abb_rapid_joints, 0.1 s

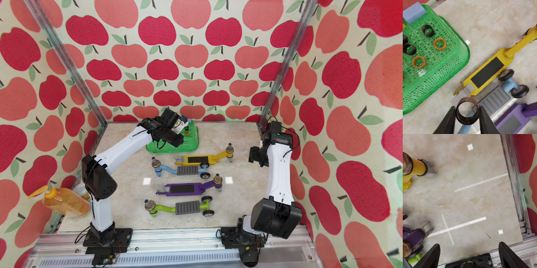R joints -17 79 86 -82 0 -1, 257 -379 222, 23 -7 -97, -28 -96 0, 65. L joints -37 113 113 -57 2 -1, 394 -3 210, 41 -36 -84, -61 -79 4, 27. Camera -142 -90 879, 66 -3 -75, -2 -100 2
T_ROB_R: MoveAbsJ [-16.7,79.5,85.6,-82.0,-0.2,-1.1], vmax, fine, tool0;
T_ROB_R: g_MoveTo 65.2;
T_ROB_L: MoveAbsJ [-37.4,113.3,112.6,-56.7,1.9,-0.7], vmax, fine, tool0;
T_ROB_L: g_MoveTo 26.7;

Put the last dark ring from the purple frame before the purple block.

T_ROB_R: g_MoveTo 66.0;
T_ROB_L: MoveAbsJ [-27.6,117.8,118.7,-59.2,2.4,1.1], vmax, fine, tool0;
T_ROB_L: g_MoveTo 16.0;
